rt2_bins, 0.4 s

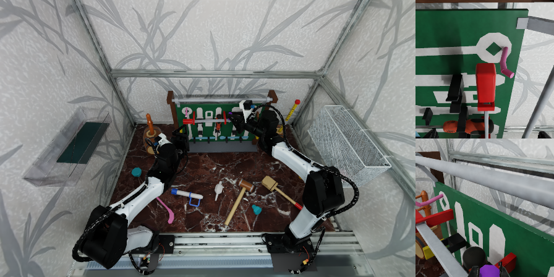R 476 -52 338, 64 76 -2, 76 -64 -1, 15. L 399 159 301, 97 -23 1, -1 0 100, 72. Camera -116 67 883, 64 -1 -77, -1 -100 1

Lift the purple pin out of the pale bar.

0 128 128 139 127 129 129 255 128 128 128 128 128 128 58
